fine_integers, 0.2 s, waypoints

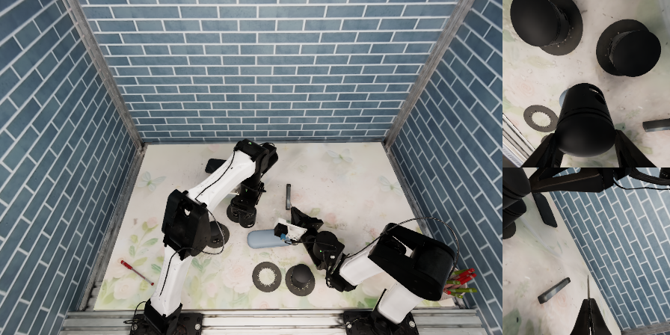R 306 -82 139, 94 34 -8, 22 -42 88, 2. L 312 70 146, -9 6 -99, 93 -35 -10, 56. Camera -130 62 889, 64 0 -77, -1 -100 0
30584,-8163,13868,15215,13073,17336,179,31155,7035,14599,-25033,-17245,515,5611

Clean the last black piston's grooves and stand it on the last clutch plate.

36053,-10903,10567,20471,10361,18682,0,27886,5055,14731,-28734,-11998,190,1500
